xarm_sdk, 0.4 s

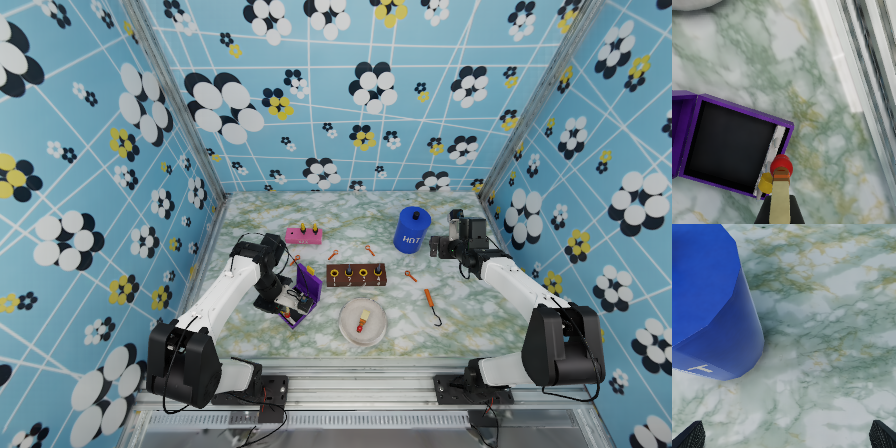R 399 -292 138, 71 0 -71, 0 -100 1, 93. L 187 216 126, -12 -21 -97, -92 40 2, 8. Camera -116 65 884, 62 0 -78, 0 -100 -1
right.set_servo_cartesian([398.5, -292.2, 138.4, 179.5, -45.1, 0.3])
right.set_gripper_position(850)
left.set_servo_cartesian([187.0, 216.5, 125.7, 178.7, -13.7, -113.2])
left.set_gripper_position(76)

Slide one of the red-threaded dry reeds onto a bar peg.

right.set_servo_cartesian([398.5, -292.2, 138.4, 179.4, -45.1, 0.4])
left.set_servo_cartesian([190.6, 214.0, 119.7, 180.3, -13.8, -113.6])
left.set_gripper_position(0)
